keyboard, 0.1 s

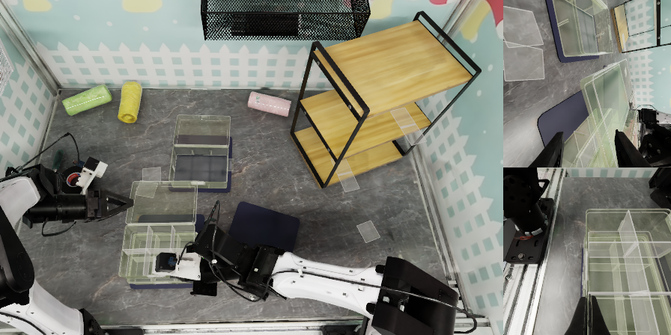R -131 751 138, -79 61 -2, -4 -1 100, 1. L -275 767 303, 85 47 24, 51 -84 -17, 50. Camera 863, 4 88 47, 100 -4 0

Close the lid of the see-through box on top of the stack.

R> x1
